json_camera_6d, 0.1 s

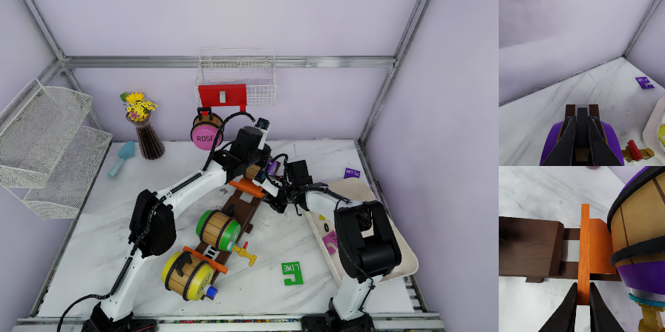R 55 108 947, -60 15 78, 45 -75 49, 14. L 47 -62 947, 40 -26 88, 88 36 -30, 14. Camera 884, 0 -64 -77
{"right": {"position": [0.055, 0.108, 0.947], "rotation": [-0.658, -0.648, -0.383, 0.450, -0.747, 0.489], "gripper": 0.014}, "left": {"position": [0.047, -0.062, 0.947], "rotation": [0.238, -0.897, -0.372, 0.884, 0.359, -0.299], "gripper": 0.014}}

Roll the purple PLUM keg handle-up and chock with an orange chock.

{"right": {"position": [0.057, 0.108, 0.942], "rotation": [-0.664, -0.651, -0.368, 0.456, -0.742, 0.491], "gripper": 0.000}, "left": {"position": [0.047, -0.062, 0.947], "rotation": [0.238, -0.897, -0.373, 0.884, 0.359, -0.299], "gripper": 0.013}}
